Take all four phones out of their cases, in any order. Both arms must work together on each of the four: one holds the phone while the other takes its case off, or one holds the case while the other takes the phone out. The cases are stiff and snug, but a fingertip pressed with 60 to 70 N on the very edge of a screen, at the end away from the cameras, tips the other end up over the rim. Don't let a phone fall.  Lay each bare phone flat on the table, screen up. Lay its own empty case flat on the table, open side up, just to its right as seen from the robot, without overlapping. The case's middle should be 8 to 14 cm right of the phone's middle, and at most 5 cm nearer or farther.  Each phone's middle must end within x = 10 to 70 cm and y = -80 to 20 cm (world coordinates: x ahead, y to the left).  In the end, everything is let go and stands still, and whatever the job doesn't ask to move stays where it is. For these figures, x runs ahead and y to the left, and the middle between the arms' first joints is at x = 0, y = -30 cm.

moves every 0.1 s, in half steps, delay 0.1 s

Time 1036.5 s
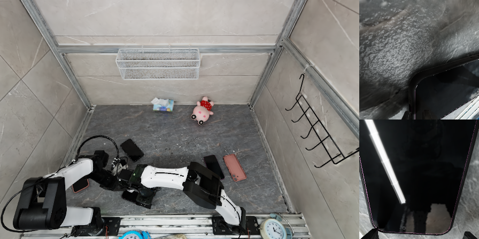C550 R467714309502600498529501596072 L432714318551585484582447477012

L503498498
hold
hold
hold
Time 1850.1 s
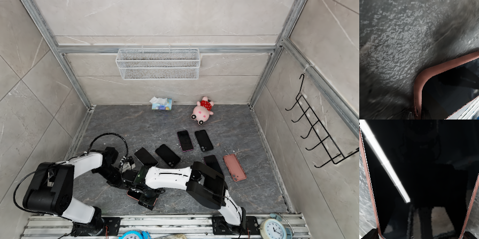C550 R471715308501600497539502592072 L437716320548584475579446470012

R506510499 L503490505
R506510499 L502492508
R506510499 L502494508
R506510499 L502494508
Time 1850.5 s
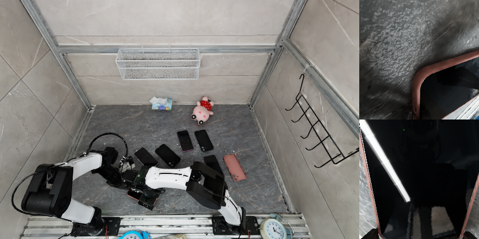C550 R471715308501600497539502592072 L437716319548584475579447471012

R506510499 L502496508
R506510499 L502496508
R506510499 L502496508
R506510499 L502496508
R506510499 L502496508
R506510499 L503496505
R506510499 L502498503
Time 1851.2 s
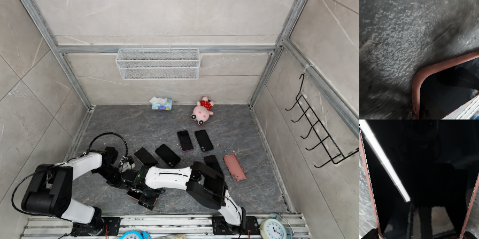C550 R471715308501600497539502592072 L437716320548584476579447471012

R506510499
R506510499
R506510499
R506510499
R506510499
R506510499 L504498507503500498500
R506510499 L505498513504500495500
R506510499 L506498515506498494500
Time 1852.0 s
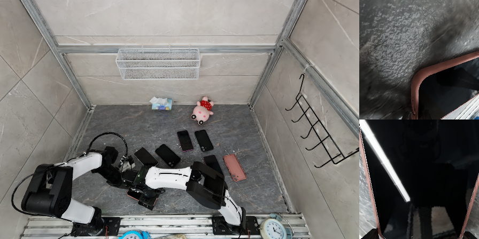C550 R471715308501600497539502592072 L438715320549584476579446471012

R506510499 L505498513505500497500
R506510499 L503500510
R506510499 L501502506
R506510499 L501502506
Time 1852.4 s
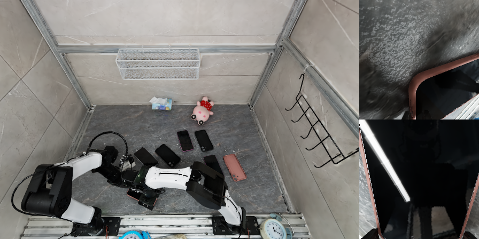C550 R471715308501600497539502592072 L438715321550584477578445470012

R506510499 L500502504
R506510499 L500502504
R506510499 L499502503
R506510499
R506510499
R506510499
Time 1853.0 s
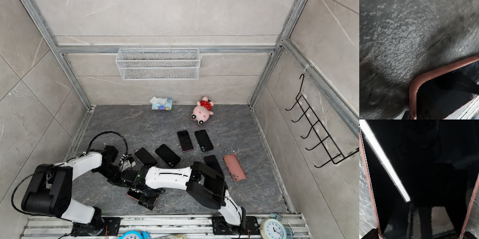C550 R471715308501600497539502592072 L438715322550584478578446469012

R506510499
R506510499
R506510499 L498504497
R506510499 L497506495498498501500
R506510499 L497506495
R506510499 L497506495
R506510499 L498506492
R506510499 L498506492
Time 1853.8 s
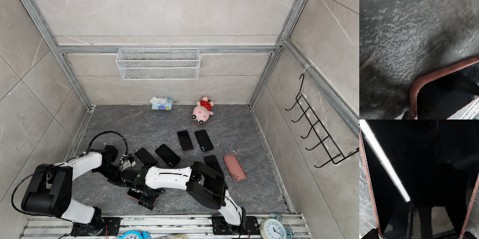C550 R471715308501600497539502592072 L439715322550584479578446469012

R506510499 L498506492
R506510499 L497506490
R506510499 L498504492
R506510499 L497502495
R506510499
R506510499
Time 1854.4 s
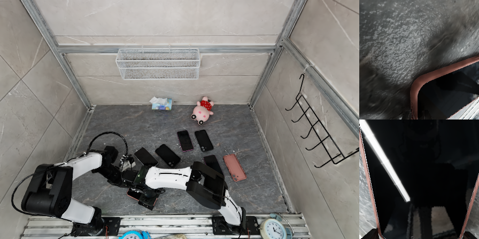C550 R471715308501600497539502592072 L438715322550584478578446469012

R506510499 L501504495497502502500
R506510499 L504506491496504500500
R506510499 L503508489494504501500
R506510499 L501510490494502501500
R506510499 L502510487492502502500
R506510499 L503510485492504502500
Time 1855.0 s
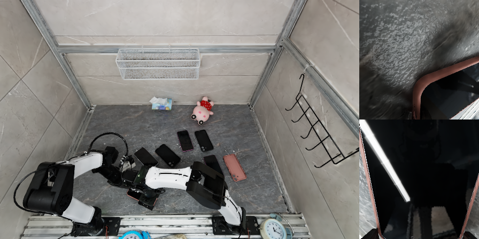C550 R471715308501600497539502592072 L438716321550583476578445471012

R506510499 L502514476489504502500
R506510499 L501518467487506501500
R506510499 L501520469488506503500
R506510499 L500524472490506503500
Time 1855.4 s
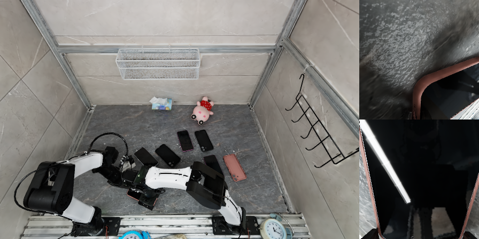C550 R471715308501600497539502592072 L438717321550583476578444472012

R506510499 L499530475494508506500
R506510499 L497538479496510509500
R506510499 L496542481499510510500
R506510499 L494548482500510512500
R506510499 L494552485503512512500
R506510499 L493554492505512513500
R506510499 L493558495508514514500
R506510499 L493556495508514514500
R506512499 L493556495508514514500
R506512499 L494554497508512514500
R506512499 L494554497508512514500
R506512499 L494554497508512514500
R506512499 L494554497508512514500
R506512499 L494554497508512514500
R506512499 L494554497508512514500
R511518498499500494500 L494554497508514514500
R514524496499500491500 L493554495508512514500
R517528497498500489500 L494554497508512514500
R520534495497500488500 L494554497508512514500
R522538494496500486500 L494554497508512514500
R526544494495500484500 L494554497508512514500
R528546493495500484500 L494554497508512514500
R528546493497500483500 L494554497508512514500
R528546493497500483500 L494554497508512514500
R528546493497500483500 L494554497508512514500
R527546491495500484500 L494554497508512514500
R527546491495500484500 L494554497508512514500
R528546493495500484500 L493554495508512514500
R528546493495500484500 L493554495508512514500
R528546493497500483500 L494554497508512514500
R533552492496500481500 L494554497508512514500
R536558490495500480500 L493554495508514514500
R538564489494500478500 L494554497508512514500
R541568487493500476500 L494554497508512514500
R544572488494500474500 L493554495508512514500
R549578488493500472500 L493554495508512514500
R549580488493500472500 L493554495508514514500
R547578486493500472500 L494554497508512514500
R547578486493500472500 L493554495508512514500
R547578486493500472500 L493554495508512514500
R549578488493500472500 L493554495508512514500
R547578486493500472500 L493554495508512514500
R547578486493500472500 L493554495508514514500
R547578486493500472500 L493554495508514514500
R547578486493500472500 L493554495508512514500
R552586486492500470500 L493554495508512514500
R555590484492500467500 L493554495508512514500
R556594486492500467500 L493554495508514514500
R558596485491500466500 L493554495508514514500
R562600483490500464500 L493554495508512514500
R564606483490500464500 L493554495508512514500
R564606483490500464500 L493554495508512514500
R564604483490500464500 L493554495508514514500
R564602483490500464500 L493554495508512514500
R564600483490500464500 L493554495508512514500
R564600483490500464500 L493554495508512514500
R564598483490500464500 L493554495508514514500
R564598483491500466500 L493554495508512514500
R564598483491500466500 L493554495508512514500
R564600483490500464500 L493554495508514514500
R564602483490500464500 L493554495508514514500
R564602483490500464500 L493554495508512514500
R564598483491500466500 L493554495508512514500
R564600483490500464500 L493554495508512514488
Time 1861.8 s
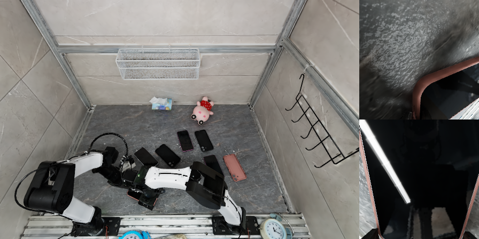C550 R471716308502600497539502592072 L438717321550583476578444472012

R564600483490500464500 L493554495508512514488
R564602483490500464500 L485560490507514519494
R563598482491500466500 L488560488504514519500
R563598482491500466500 L490552494507514517500
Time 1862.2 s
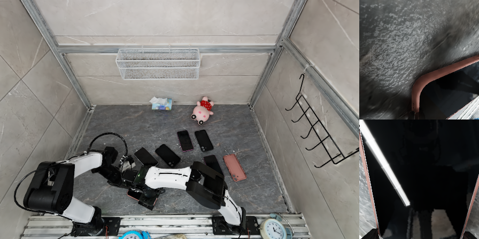C550 R471715308501600497539502592072 L438716321552582476577443472003

R564600483491500466500 L491552496507512517500
R564602483490500464500 L491554496507512517499
R564602483490500464500 L490554494507512517499
R564602483490500464500 L490554494507512517499
R564600483490500464500 L490552494507512517499
R564600483490500464500 L490554494507512517499
R564600483491500466500 L490554494507512517499
R564598483491500466500 L490554494507512517499
R564600483491500466500 L490554494507512517499
R564604483490500464500 L490554494507512517499
R564604483490500464500 L491538496505508513499
R564602483490500464500 L494524497503506510499
R564600483491500466500 L494506497500502504499
R564600483491500466500 L491492493497500502499
R564600483490500464500 L491486496498500504514
R564602483490500464500 L493480500503500505510
R564602483490500464500 L494482501504500507507
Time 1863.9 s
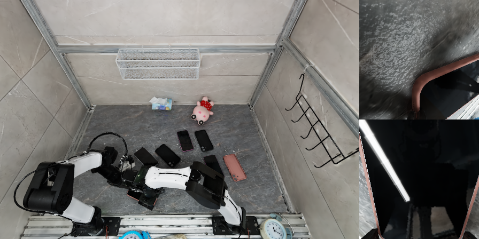C550 R471716308502600497539503592072 L438716321551582476577443471009

R564600483493500465500 L495486503506502506500
R564600483493500465500 L496492505503502505500
R564600483493500465500 L495494503
R564602483492500463500 L497494502
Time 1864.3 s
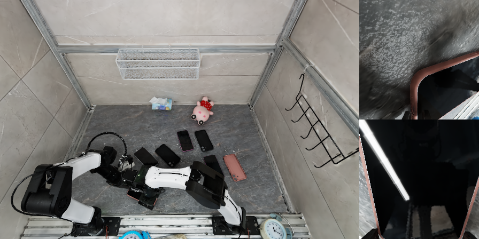C550 R471716308501600496539503592072 L438715321551583477578444471012

R564602483492500463500 L498494504
R564602483492500463500 L498494504
R564598483493500465500 L496494505
R563598482493500465500 L499494505
R564598483493500465500 L500496504
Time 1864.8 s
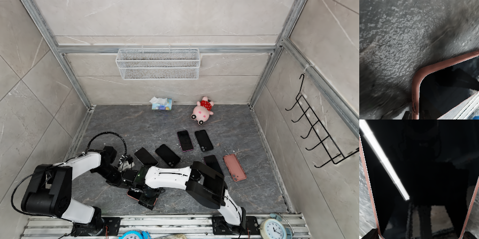C550 R471716308501600496539503592072 L437714321549584477579445471012

R564602483492500463500 L500496504
R564602483492500463500 L501498502
R564602483492500463500
R563598482493500465500
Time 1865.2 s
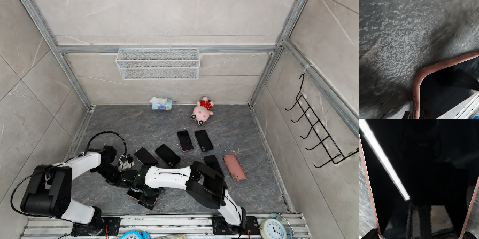C550 R471716308501600496539503592072 L437714321549584477579446471012

R563598482493500465500
R564598483493500465500
R564600483493500465500 L505504501
R564602483492500463500 L510506506502500499500
R564602483492500463500 L511510507
R564602483492500463500 L508508509
R564598483493500465500 L505508509
R563598482493500465500 L503508505
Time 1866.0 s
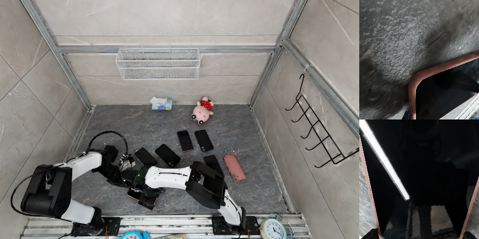C550 R471716308501600496539503592072 L438714322549584478579446470012

R564600483493500465500 L502508503
R564602483492500463500 L502508503
R564602483492500463500 L504508502
R564600483493500465500 L503506501
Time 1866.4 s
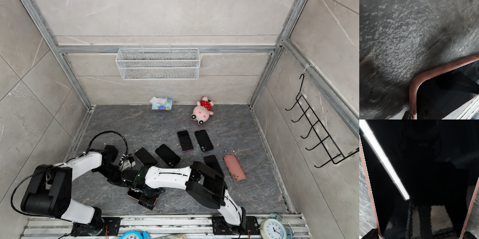C550 R471716308501600496539503592072 L438714322549584478579447470012

R564598483493500465500 L502504499
R564600483493500465500
R564602483492500463500 L501502497
R564602483492500463500 L501502497
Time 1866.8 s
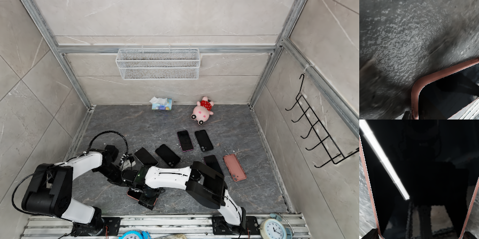C550 R471716308501600496539503592072 L438715323549585478579447470012

R564602483492500463500 L501502495
R564598483493500465500 L502500496
R564598483493500465500
R564598483493500465500
R564602483492500463500
R566606482492500463500
R570610480491500461500
R572612481493500460500
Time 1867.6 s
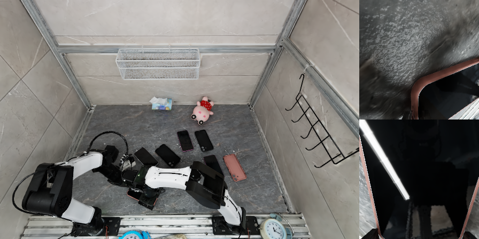C550 R471716308502600496539503592072 L439715322549584478579446470012

R572614481492500458500
R572612481493500460500
R572612481493500460500
R572612481493500460500
R573612483493500460500
R573612483493500460500
R572612481493500460500
R572612481493500460500
R573612483493500460500
R573612483493502460500 L499500498
R573612483493500460500 L499500494
R572612481493500460500 L498500497
R572612481493500460500
R572612481493500460500
R573612483493500460500
